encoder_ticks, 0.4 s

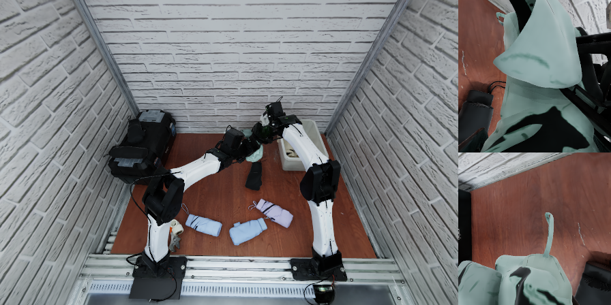R joints 18 131 132 -55 -21 33, 532 -78 198, 41 50 -77, -3 -83 -55, 42. L joints -36 116 91 -4 10 -62, 460 -70 198, 59 -65 -49, 2 -59 81, 87. Camera -94 29 861, 62 1 -78, 1 -100 -1
2249,3540,3550,1418,1813,2418,42,1639,3369,3085,2002,2160,1343,87

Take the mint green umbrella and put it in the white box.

2231,3508,3536,1430,1849,2384,0,1630,3224,2973,1939,2134,1392,86
